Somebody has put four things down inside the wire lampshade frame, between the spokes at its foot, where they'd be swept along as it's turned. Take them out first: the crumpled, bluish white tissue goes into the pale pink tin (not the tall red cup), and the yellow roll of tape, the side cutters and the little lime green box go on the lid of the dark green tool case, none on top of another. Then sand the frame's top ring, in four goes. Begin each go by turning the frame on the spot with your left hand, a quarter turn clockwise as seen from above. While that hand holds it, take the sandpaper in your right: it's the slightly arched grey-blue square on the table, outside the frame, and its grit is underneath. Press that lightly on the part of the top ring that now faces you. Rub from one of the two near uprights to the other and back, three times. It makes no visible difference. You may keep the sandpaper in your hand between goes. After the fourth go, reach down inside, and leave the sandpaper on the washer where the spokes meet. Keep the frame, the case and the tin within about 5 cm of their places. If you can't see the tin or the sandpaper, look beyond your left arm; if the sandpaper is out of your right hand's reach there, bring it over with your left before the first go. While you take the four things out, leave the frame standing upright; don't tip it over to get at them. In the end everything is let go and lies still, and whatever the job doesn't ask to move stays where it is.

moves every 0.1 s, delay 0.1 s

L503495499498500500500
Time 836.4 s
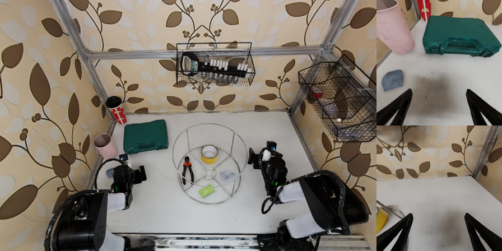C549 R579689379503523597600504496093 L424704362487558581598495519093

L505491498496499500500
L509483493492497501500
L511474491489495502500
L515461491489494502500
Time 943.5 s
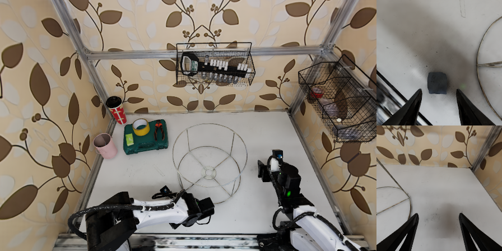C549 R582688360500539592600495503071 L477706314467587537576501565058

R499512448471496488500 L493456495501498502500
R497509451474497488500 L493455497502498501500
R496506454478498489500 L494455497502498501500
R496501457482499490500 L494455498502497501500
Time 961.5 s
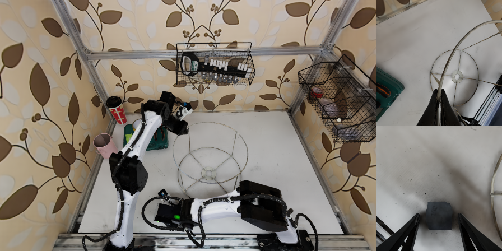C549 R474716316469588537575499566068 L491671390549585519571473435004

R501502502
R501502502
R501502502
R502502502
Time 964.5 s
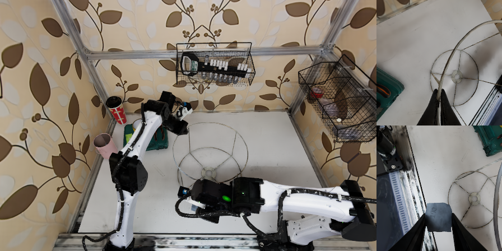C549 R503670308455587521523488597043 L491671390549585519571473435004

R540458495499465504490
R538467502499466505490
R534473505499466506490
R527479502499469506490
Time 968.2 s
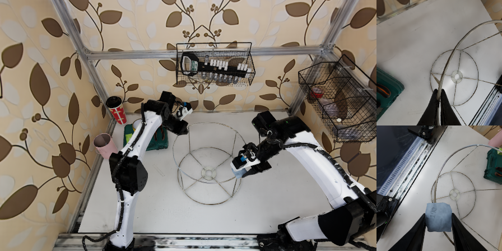C549 R539659333446583488456484589043 L491670390549585519571473435004

R500512502
R500512501
R499512501
R499512501
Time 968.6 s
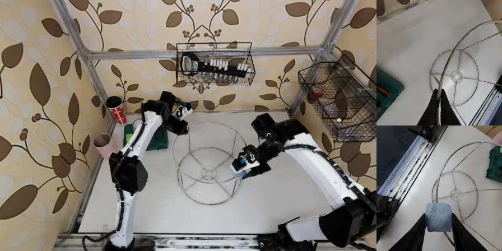C549 R540661333446583487456485589043 L491670390549585519571473435004

R499510502
R499507503
R499505503
R500505502
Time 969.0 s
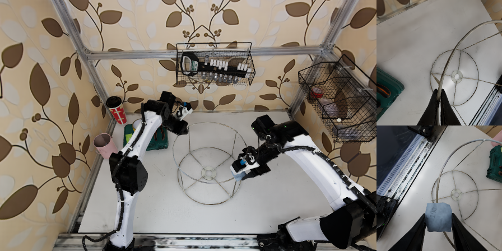C549 R539663333446583488456484589043 L491670390549585519571473435004

R500505501
R500505501
R500505501
R500503501
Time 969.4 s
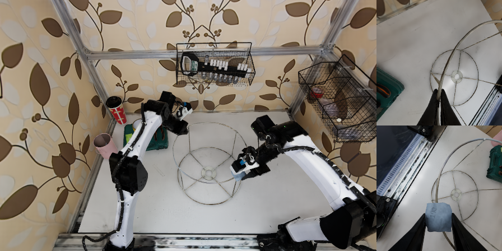C549 R539663333446583488456484589043 L491670390549585519571473435004

R500502501
hold
hold
hold
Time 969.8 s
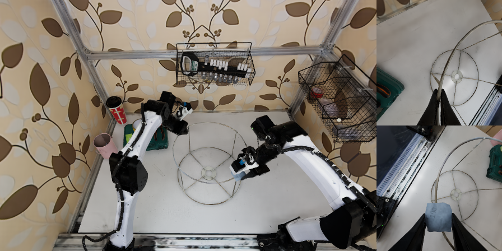C549 R539664334446583488457484589043 L491670390549585519571473435004

R501503500
R501505500
R500504500
R500503500
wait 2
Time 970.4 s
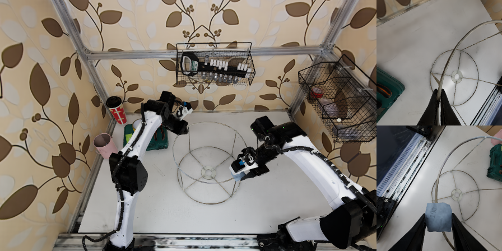C549 R539665334445583488457484589043 L491670391549585520571474435004

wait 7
R492499498495505503490
R483499496490511507490
R473499495490518506490
R464498494491523505490
R458497493492526504490
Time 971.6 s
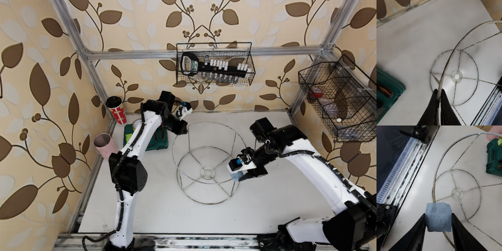C549 R536665333443582491468488594043 L490670390549585520571475434004

R458497496493529502490 L502502501
R456496499493532502490 L503502501499497499497
R453496502494533503490 L503501502499497499497
R449497506495533504490 L503502502499497499497
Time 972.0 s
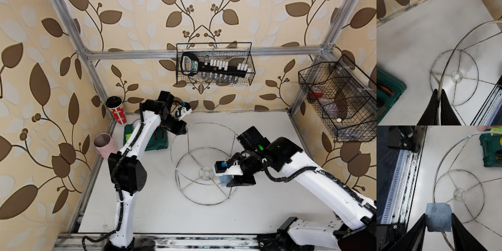C549 R526664327444583501490493599043 L489670390549585519570475433004

R448496510495532506490 L503501501
R446496515496528507490 L503501501499497499497
R442493516496524509490 L504501501498497499497
R438491519496521511490 L504501500498498498496
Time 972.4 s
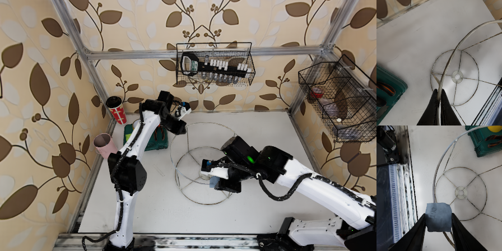C549 R517664326449585513518496598043 L488670391548585520571476433004

R436489522497519513490 L506501498498498498496
R436488527498519515490 L509501496497499497496
R435487531500519517490 L511502493496499497496
R435486536502519518490 L512502491495500497495
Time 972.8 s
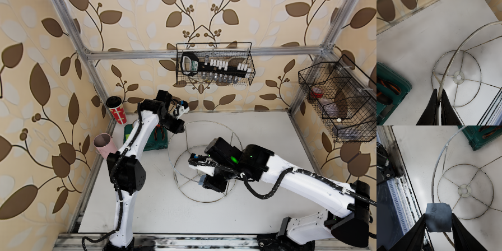C549 R508665328454587516538503593043 L486670393547585524572479434006

R436486541503519518490 L513503489494500497495
R442486544504519517490 L514502487494501496495
R448486547505520516490 L514502487495503497496
R459488541505516512490 L513502488495503497496
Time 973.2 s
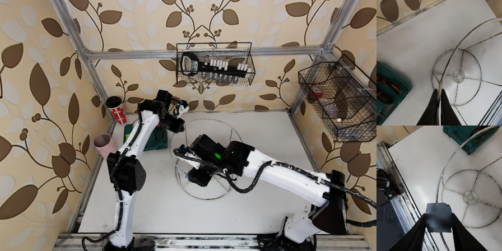C549 R496665335451585521553509584043 L487670394546585525574478437005

R468491534505512509490 L511501489496504497496
R482497516500504502490 L508501490497505498497
R492503499495498495490 L506500493499506498497
R501506486492490491490 L504500495500505498497
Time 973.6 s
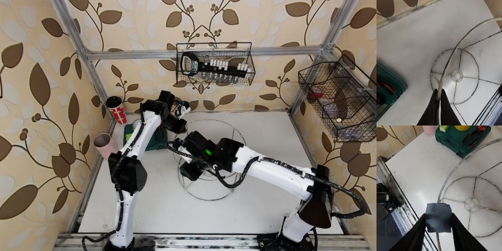C549 R490665340452584524560512579043 L489670392547585523575475439004

R508508475490485488490 L502499498501505499497
R517506471494480488490 L499499501502504499497
R524504467496477488490 L496499505503502500497
R531502465499475490490 L493499509505501501497
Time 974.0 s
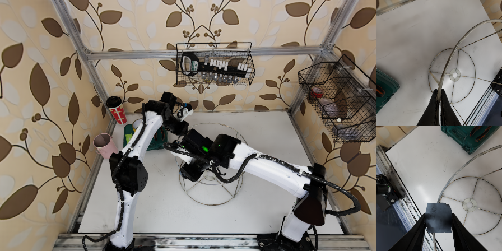C549 R492665337456588517553511584043 L492671388551585516571469437004

R539500461499474490490 L492499511505500502497
R544499461500473492490 L491499512506499503497
R543497465501473493490 L491500512506499503497
R542498471502472495490 L492500512506499503497
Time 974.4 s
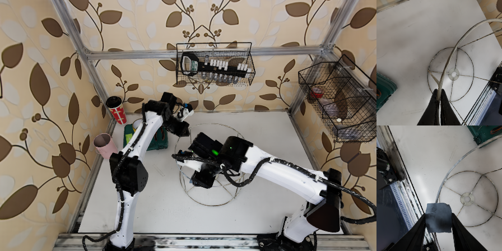C549 R502664328460591509535506593043 L493670387552584515570468436004

R540497478503473497490 L495500510505499503497
R539498482503472500490 L497500509505500503497
R538497486503472501490 L498500508505500503497
R535497488503469504490 L499500507504500502497
